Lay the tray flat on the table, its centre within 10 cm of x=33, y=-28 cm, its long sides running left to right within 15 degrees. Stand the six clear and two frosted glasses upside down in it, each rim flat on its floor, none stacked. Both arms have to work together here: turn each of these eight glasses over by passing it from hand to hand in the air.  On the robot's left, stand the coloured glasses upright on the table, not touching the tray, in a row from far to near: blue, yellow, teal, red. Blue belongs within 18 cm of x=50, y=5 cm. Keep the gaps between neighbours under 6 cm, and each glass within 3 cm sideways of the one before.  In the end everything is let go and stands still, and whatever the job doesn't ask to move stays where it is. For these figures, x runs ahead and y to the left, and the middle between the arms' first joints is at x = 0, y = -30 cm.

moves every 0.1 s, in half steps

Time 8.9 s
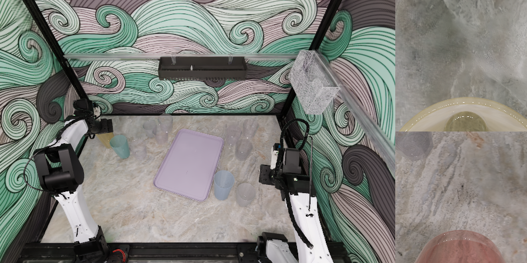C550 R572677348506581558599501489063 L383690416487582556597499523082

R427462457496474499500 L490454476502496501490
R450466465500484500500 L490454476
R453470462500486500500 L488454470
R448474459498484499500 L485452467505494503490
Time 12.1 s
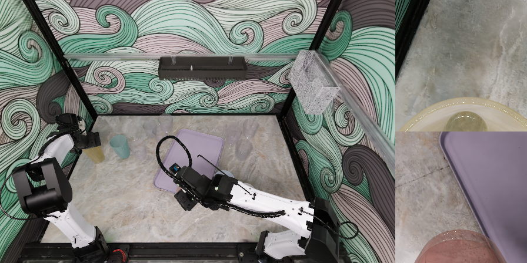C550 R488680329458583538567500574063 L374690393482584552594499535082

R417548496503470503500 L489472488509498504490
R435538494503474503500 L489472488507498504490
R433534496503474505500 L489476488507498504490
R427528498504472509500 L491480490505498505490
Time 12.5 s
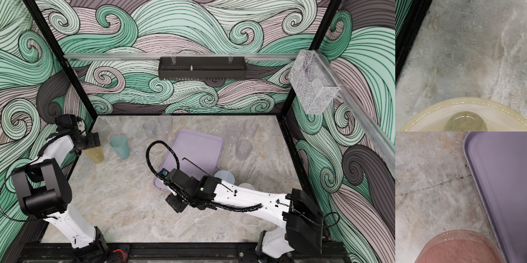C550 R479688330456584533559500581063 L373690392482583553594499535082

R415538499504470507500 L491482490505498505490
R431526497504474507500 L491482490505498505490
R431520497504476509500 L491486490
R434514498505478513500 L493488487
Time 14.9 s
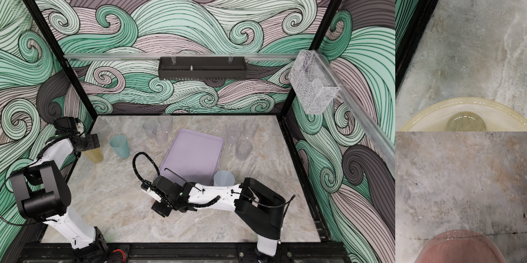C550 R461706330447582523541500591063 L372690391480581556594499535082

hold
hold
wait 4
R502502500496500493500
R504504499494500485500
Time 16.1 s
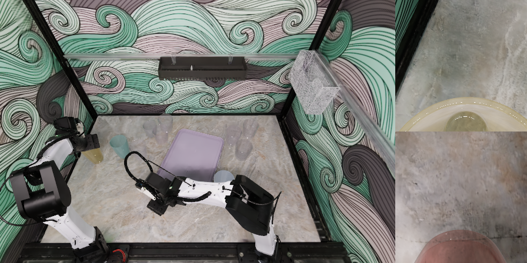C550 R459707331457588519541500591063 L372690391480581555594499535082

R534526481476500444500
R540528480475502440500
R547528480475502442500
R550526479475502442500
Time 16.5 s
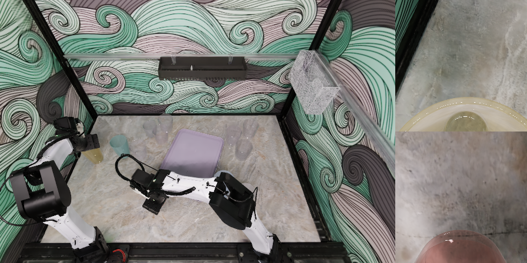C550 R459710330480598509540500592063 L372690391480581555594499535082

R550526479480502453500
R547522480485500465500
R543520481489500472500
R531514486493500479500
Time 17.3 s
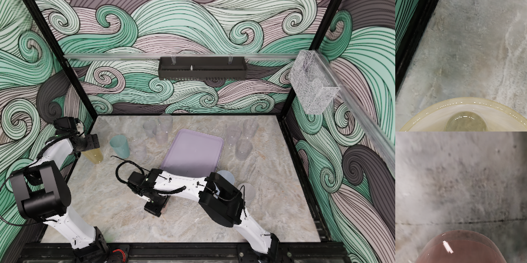C550 R463715328495600502540500592063 L372690391480581555594499535082

R517508496495502489500
R517506496498502490500
R517506496498502490500
R517506496498502490500
R517506496498502490500
R516504496498502490500
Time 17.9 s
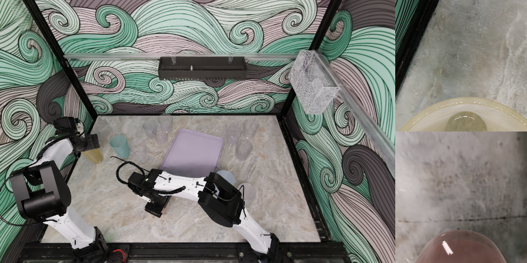C550 R464716327497600501540500592063 L372691391480581555594499535082

R510502498499502494500
R506502499
R504500499
hold
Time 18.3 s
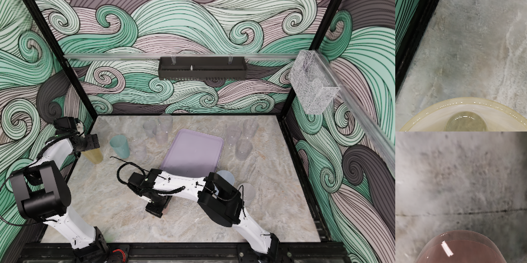C550 R465716327499600501541500591063 L372691391480581555593499535082

hold
hold
hold
R498500500500498500534 L500498502500500498515
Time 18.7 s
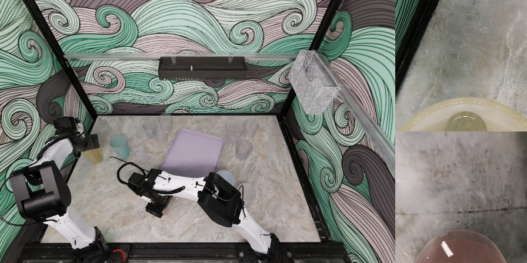C550 R465716327499600500541500591069 L372691391480581555593499535083

R498500500500498500534 L500498502500500498515
R498500500500498500521 L500498502500500500512
hold
R496496501
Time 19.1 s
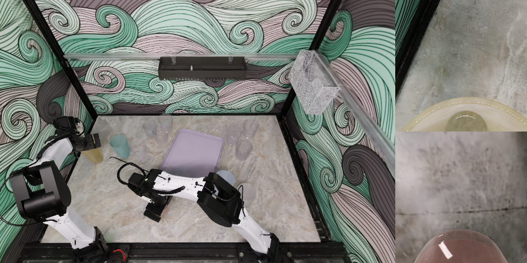C550 R465717327500600500541500591096 L372690391480581554593500536096

R496498501
R498490500 L504494499
R500484500 L503486497
R502458500 L514462488500504500500
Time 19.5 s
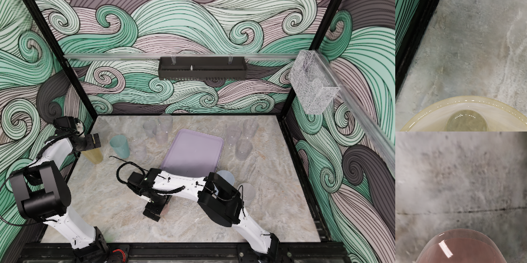C550 R464715327499600500541500591096 L372690390480582554593500536096

R502436500 L524438480
R509406502500502500500 L552418468502514500500
R519386501 L579410461504520499500
R538394505502508500500 L597428461502526500500
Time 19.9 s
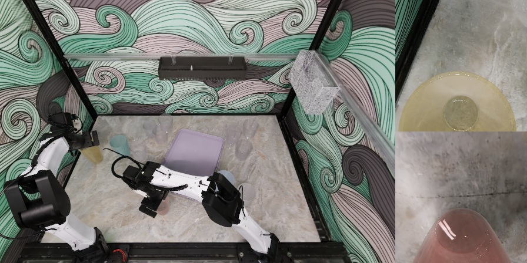C550 R463704328498600501541500591096 L378678386481581556595500532096

R554404509504512501500 L604450463500530498500
R565410512505514503500 L598472465495530497500
R554426517507514502500 L573492469493524498500
R564438523507520504500 L575496469493524498500
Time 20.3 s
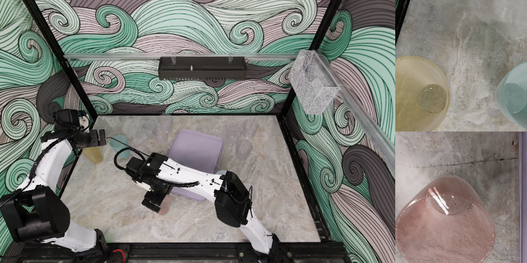C550 R469693329497600502545499590096 L390671383487580559598501521096

R572448525509522502500 L582496465493526498500
R584448530511526503500 L595492461493530498500
R565448529512522507500 L579494468495524497500
R566448531513524509500 L576494466495524497500
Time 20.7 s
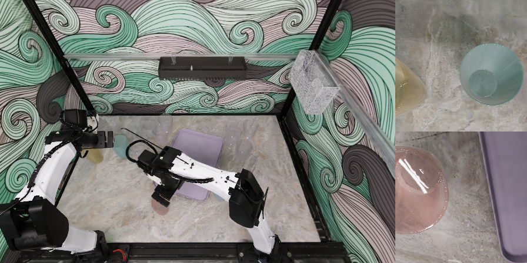C550 R479687332498600506553496585096 L401667380493580560600501510096

R567452530513524509500 L580498465493526496500
R577452534515528509500 L593496460493528496500
R562458532515524509500 L578498466495524497500
R562456532515524509500 L576496466495524497500
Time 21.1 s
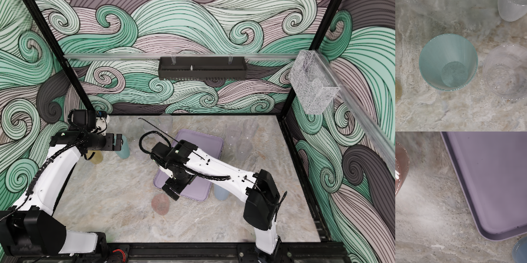C550 R489682337497599510562494578096 L413664376501580560600501498096

R566460533515524509500 L578496466495524497500
R579460534515528509500 L590496463495526497500
R566464531515524509500 L572496467495522497500
R564462531517524510500 L568492468497520497500
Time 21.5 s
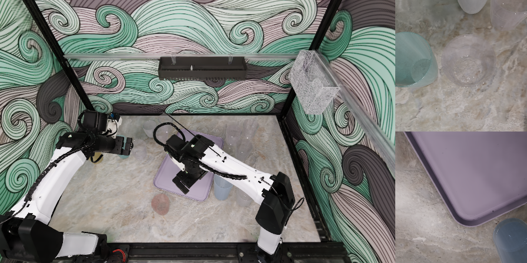C550 R499677341496599515570492571096 L425663372508581558599501485096

R566464533517524508500 L574492467497520497500
R579466534517528508500 L586488466497524497500
R566468531515524509500 L571486472500520498500
R567470530517524508500 L565486473501518498500
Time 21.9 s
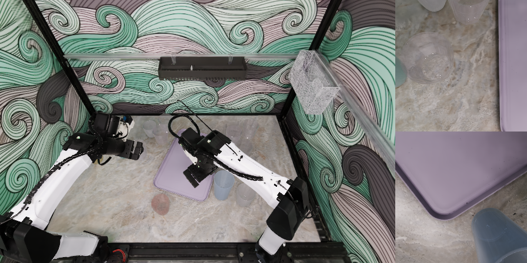C550 R509673345495598520578491562096 L437662367516582556596500473096

R570472532517524508500 L569488470501518498500
R581474533517528508500 L580488467500520500500
R566476531517524508500 L565490473500518500500
R564476531518522508500 L562492476500516500500
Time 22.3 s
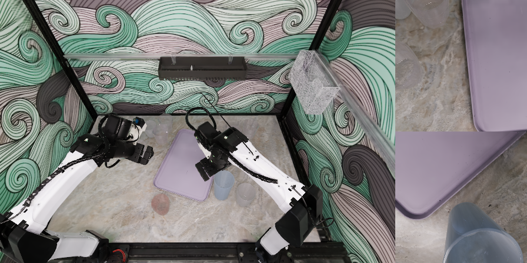C550 R519670349496597524585491552096 L448660363522581554593500462096

R568478532518522508500 L568500475500518500500
R577480536518526508500 L579502472498520500500
R566480531518522506500 L569504478498518500500
R562482532518520508500 L566506483498516500500
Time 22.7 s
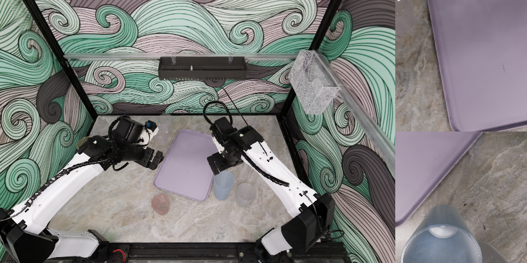C550 R530668353497595530591491539096 L460660359529581551587500451096

R566486533520520507500 L569512480498516500500
R578488538520522507500 L583512477498520500500
R562486532518518508500 L572510482500518500500
R558486533520516507500 L571508486501516498500
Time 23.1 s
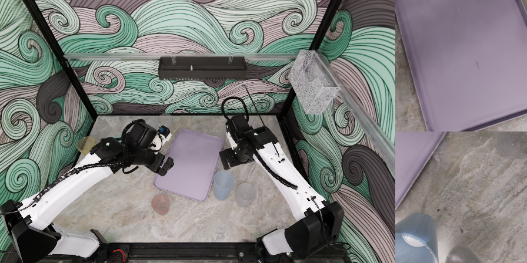C550 R541668358500594535596490527096 L470661354533582546582500442096

R560490534521518509500 L577508485501518498500
R571492538521522509500 L591508483501522498500
R558488533520518507500 L577506487503518497500
R554490534521516509500 L575510487503518497500
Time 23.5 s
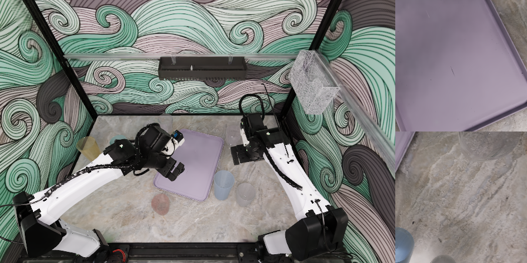C550 R552668362503592538598491515096 L481663351538582543575500434096

R558492535523516509500 L579510484503518497500
R572494540523520509500 L594514480501522498500
R556490535522516507500 L579512484501520496500
R552490536524516506500 L576514483501520496500
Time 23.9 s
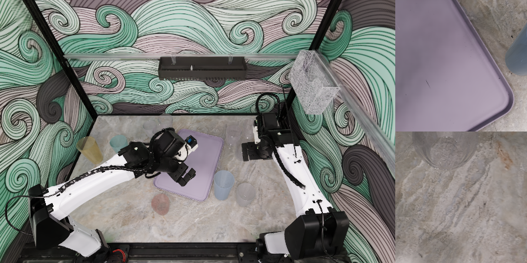C550 R563669366505591542600493503096 L492665347541583539568500427096

R557494539525516508500 L581512479503522495500
R568498543525520508500 L596514474503526495500
R559492537522518507500 L584514475501524496500
R547492538522514505500 L575514479501522496500
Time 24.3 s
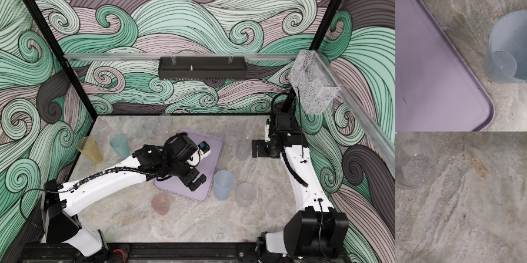C550 R573670369508588547600495491096 L503668344545582535561500421096

R540498535520510505500 L567510481501520496500
R539502533517510504500 L567510481501520496500
R540506529516512504500 L563512480501518496500
R530502530515508502500 L553512482499518496500
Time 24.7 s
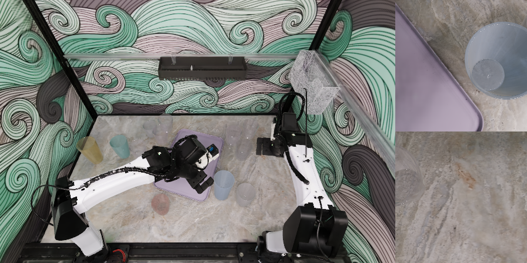C550 R579671372510587549599497486096 L509669342547582533556501417096

R523500525515506502500 L544510485499514496500
R520498524515506502500 L540506488499514496500
R519498520513506503500 L540506486499512496500
R521498519513506503500 L539508484499514496500
